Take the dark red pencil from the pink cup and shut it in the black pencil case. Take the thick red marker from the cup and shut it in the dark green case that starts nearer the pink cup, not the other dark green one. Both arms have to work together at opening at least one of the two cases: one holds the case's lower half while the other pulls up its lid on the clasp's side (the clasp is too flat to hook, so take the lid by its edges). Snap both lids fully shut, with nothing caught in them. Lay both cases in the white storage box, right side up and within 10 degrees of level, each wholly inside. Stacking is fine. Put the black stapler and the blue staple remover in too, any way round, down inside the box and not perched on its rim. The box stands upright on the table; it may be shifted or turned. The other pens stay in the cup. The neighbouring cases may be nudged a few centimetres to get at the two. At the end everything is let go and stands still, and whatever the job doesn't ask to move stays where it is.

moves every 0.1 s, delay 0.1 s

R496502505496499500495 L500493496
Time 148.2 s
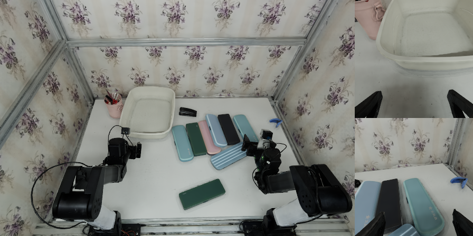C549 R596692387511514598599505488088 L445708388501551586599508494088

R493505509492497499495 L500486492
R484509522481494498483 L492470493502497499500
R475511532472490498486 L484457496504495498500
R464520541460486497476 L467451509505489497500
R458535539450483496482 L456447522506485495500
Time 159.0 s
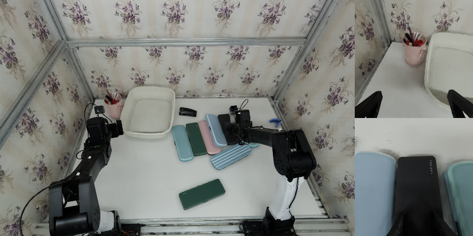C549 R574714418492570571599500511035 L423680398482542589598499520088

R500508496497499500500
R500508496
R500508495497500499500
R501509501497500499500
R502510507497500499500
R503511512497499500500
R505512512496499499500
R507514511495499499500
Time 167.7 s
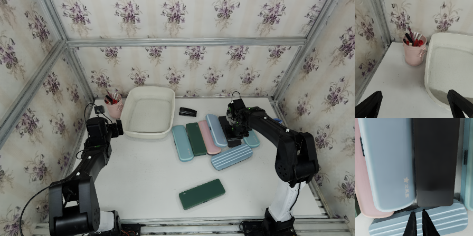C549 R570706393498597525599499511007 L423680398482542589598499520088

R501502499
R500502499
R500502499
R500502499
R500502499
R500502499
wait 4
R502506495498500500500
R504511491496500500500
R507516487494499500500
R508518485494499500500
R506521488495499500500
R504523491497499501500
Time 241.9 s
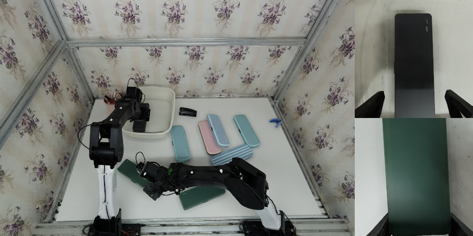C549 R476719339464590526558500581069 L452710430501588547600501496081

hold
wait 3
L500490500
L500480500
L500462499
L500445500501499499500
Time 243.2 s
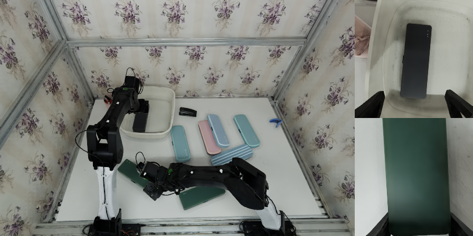C549 R476719339464590526558500581078 L451692423496590544600500509081

L494465411501469500500
L491480410501468500500
L490486412501467500500
R502501499503500504500 L490494417502467500500
R503502499506500509500 L489500419502466500500
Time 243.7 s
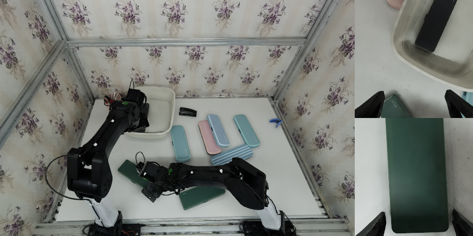C549 R475719339463589526558500581087 L452684389481591538591502542081

R503499499509500513500 L489518427501466500505
R498492501512500518500 L489532434501466501505
R496493503513501519500 L489548444501466501500
R495493504514501520500 L490555452502467501500
R495494504514501520500 L492543472505475500500
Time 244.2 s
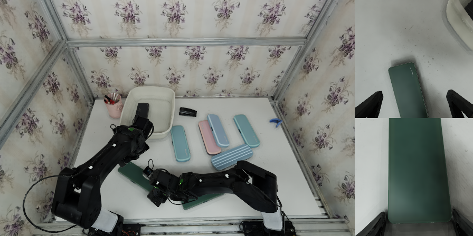C549 R479721337450579535558500582087 L450699361467592523569506572086

R495495503514500520500 L495529488508483500500
R496495503513500519500 L498510502509490500500
R497496502513500518500 L499501504506495501500
R497497502509500512500 L498496502503497501500
R495497503506500508500 L496495499
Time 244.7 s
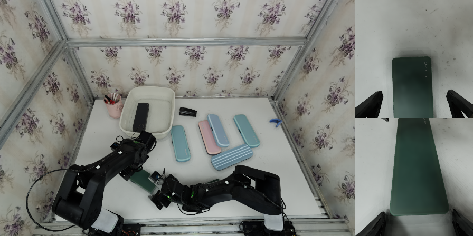C549 R479720337435561545558501582087 L449710357465591522556501583086

R494497505504500504500 L496495497
R497500505504501502500 L495495497
R500504504503501500500 L496496497
R500505504 L497496497
R501505503502500499460 L498496498
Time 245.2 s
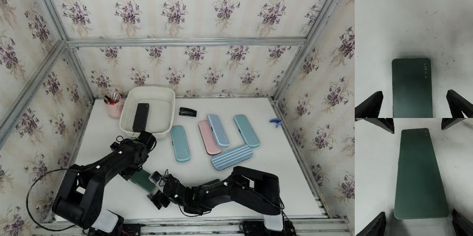C549 R477719337431555547558502582087 L449710357464590522555501584086

R501503502501500499460 L499496499
R501501501501500499460 L500496501
R501501500500500500460 L501496502
R501501500500500500461 L501497502
R501501500500500500481 L501498502
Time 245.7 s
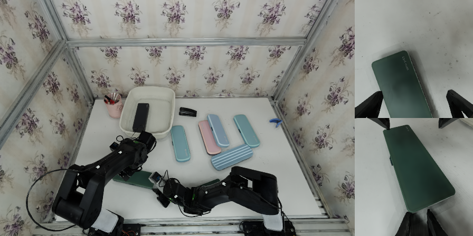C549 R478719338431555548558500582010 L448710356463590521555503584086

hold
hold
hold
R505496497500500499520
R510492494500500500520
R511488495500497500534
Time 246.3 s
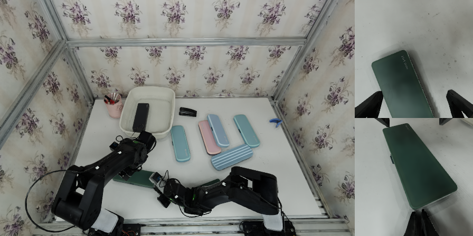C549 R479720338432555548558500582012 L448709357463590522555502584086

R509483497500493501520
R501481504499486501529
R495482509499480502519
R493483514499476502528
R489483510499473502519
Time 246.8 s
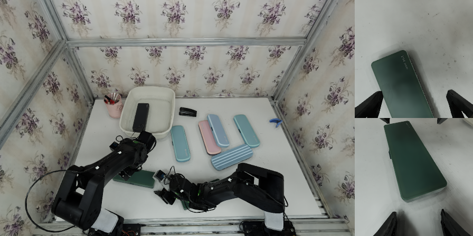C549 R482719340429556542550499587061 L448709357463590522555502584086

R485482504499473503522
R484484500499474503513
R489491495499480501507
R493497491498486500500
R492503491498490499500
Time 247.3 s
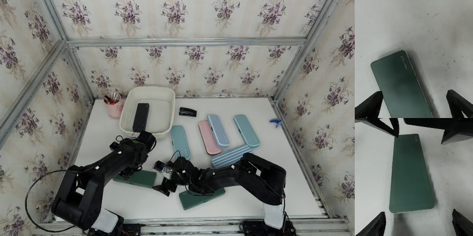C549 R480715346420554525530499596087 L448709357463590522555502584086

R489504494498493500500
R484506497498495500500
R481506498498496501500
R478505500498497501500
R477505500499497502500
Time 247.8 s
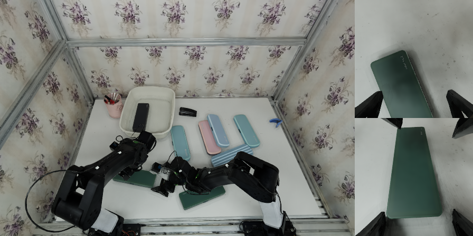C549 R477719346420556521526500597087 L448709357463590522555502584086

R481500498499497502500
R488498496498498502500
R494498495
R495498495
R495498495
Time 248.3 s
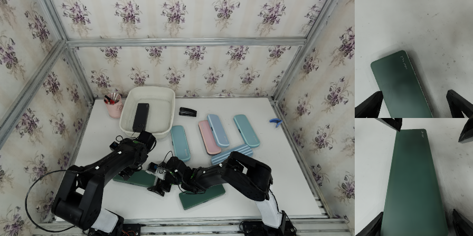C549 R473720347419555521525499597087 L448709357463590522555502584086

R495498495
R495498496498498501460
R496498497498498500460
R498498498499499500460
R499498498499499500460
R500499498499499500460
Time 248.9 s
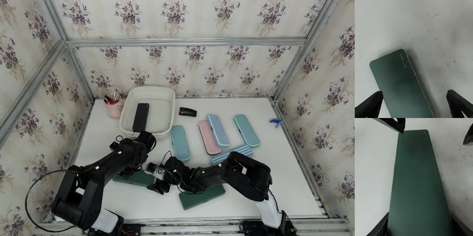C549 R471720347419555520524501597069 L448709357463590522555502584086

R500499499500499500460
hold
hold
R498499495500504500490 L493500497500497500500
R495499491500508500490 L487500494500494500500
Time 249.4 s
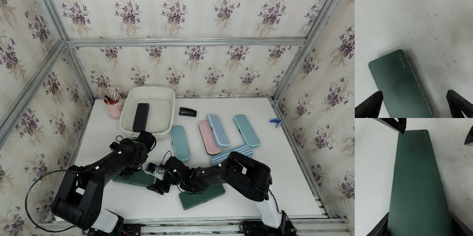C549 R471720346418555519523501597069 L448709357463590522555502584086

R494499489500510500490 L483500491500492500500
R496499492501511500490 L481500489500490500500
R499499499501512500490 L482501487499491501500
R501499504501511500490 L485503486498493501500
R502499504501511500490 L487504486498494501500
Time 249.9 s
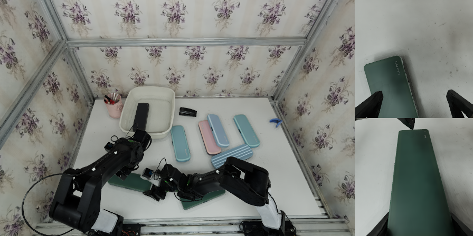C549 R468720340420555523529502596069 L444708357462590521548499588086

R502499504502511500490 L487504487498494501500
R501499503502511500490 L486503487498494501500
R501499503502511500490 L486503487498493501500
R501499504501510500490 L487503487498494501500
R502499506501509500490 L490503488498496501500
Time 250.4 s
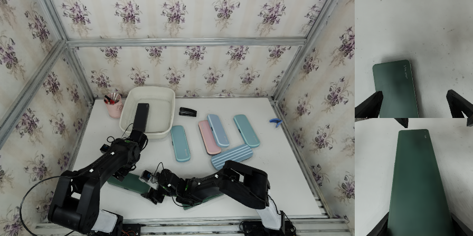C549 R467720338422555529536502593069 L440708355461590519542499591086

R503499508502507500490 L493503489498497501500
R503499509502506499490 L495503490498498501500
R503499510502506499490 L495504490498498502500
R504499509502506499490 L495504490498498501500
R503499508502504500490 L495504491498498501500
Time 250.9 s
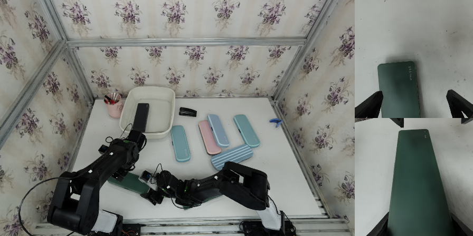C549 R467720338423555532539502592069 L439708354461590518541499591086

R502499505501503500490 L496502493
R502499503 L497501496
R501499502 L498500497
L498500498
hold
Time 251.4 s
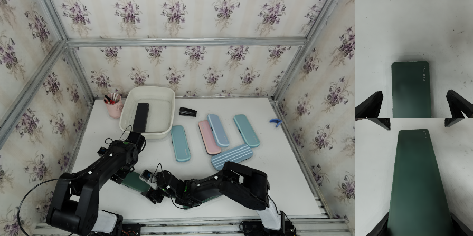C549 R467720340424555535542501591069 L439709352460590516539501592086

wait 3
L498503499500499501500
L497506498
L496511499500498500500
L497513501
L499511504
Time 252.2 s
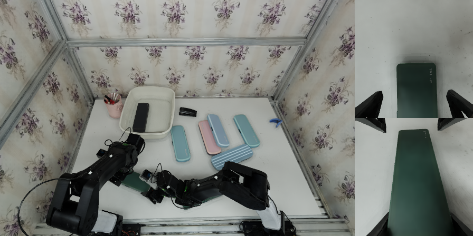C549 R467720340424555535542501591069 L437711350459590514538503593086

L501510505
L502510506
L502512505
L502513504
L502513504
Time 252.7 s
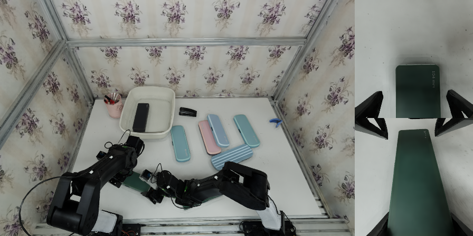C549 R467720340424555535542501591069 L436714350459590515537502593086

L502511505
L502508505
L502505505
L502504504
L501504503
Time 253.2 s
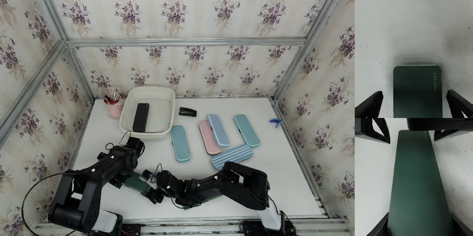C549 R468720340424555535542501591069 L436716351459590515537501593086

L501504502
L501502502
hold
hold
hold
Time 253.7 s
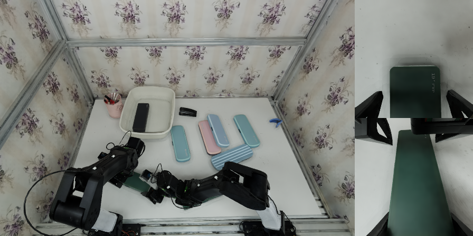C549 R468720340424555535542501591069 L437717352459590515537501593086

hold
L501500499499500500460
L501500500499500500460
L501500500500500500460
L500500499500500500460
L500500499499500500460
